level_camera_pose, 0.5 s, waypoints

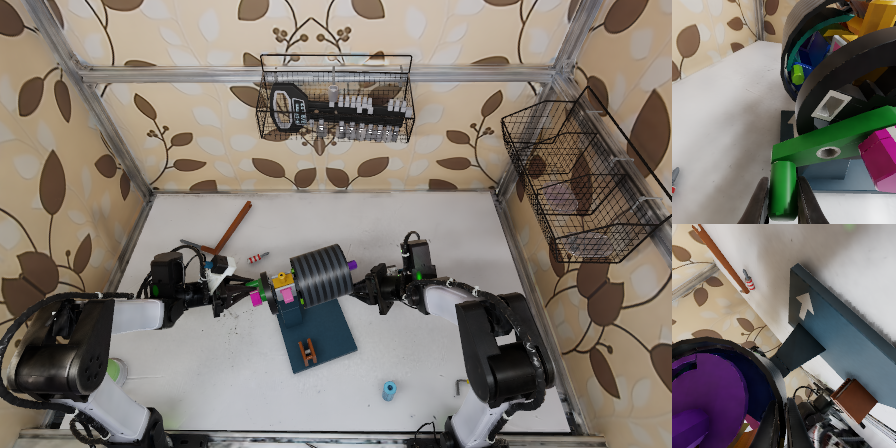R 20 792 439, -88 43 20, 21 74 -64, 6. L -220 788 449, 90 28 32, 35 -3 -94, 17. Camera 901, -1 78 63, 100 2 0
R505698360412543520521574436006 L445697362590528532535497406017

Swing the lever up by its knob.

R505698360412543520521574436000 L444685364590527533534501406013
